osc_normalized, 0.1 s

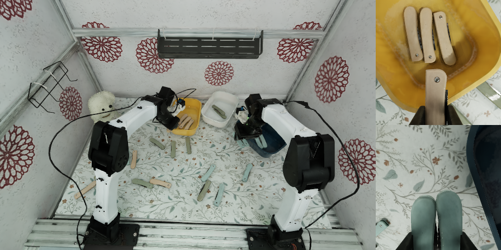R 387 -217 107, 13 18 -98, 23 -96 -14, 46. L 466 100 96, 32 -25 -91, -64 -77 -1, 22. Camera -102 6 792, 63 3 -77, 3 -100 -1

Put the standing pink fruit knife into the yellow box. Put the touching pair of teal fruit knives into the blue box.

[0.063, -0.062, 0.013, 0.010, 0.011, -0.029, 0.12, 0.050, -0.041, -0.010, -0.004, -0.001, 0.010, 0.62]
